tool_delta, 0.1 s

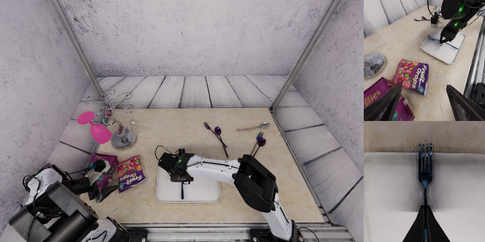R -4 774 320, -1 95 30, 100 0 2, 5. L -293 649 257, 67 57 47, 57 0 -82, 83. Camera 800, 0 75 66, 100 1 0

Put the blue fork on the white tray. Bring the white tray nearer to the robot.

R495505505498500501525 L500500500500500500501
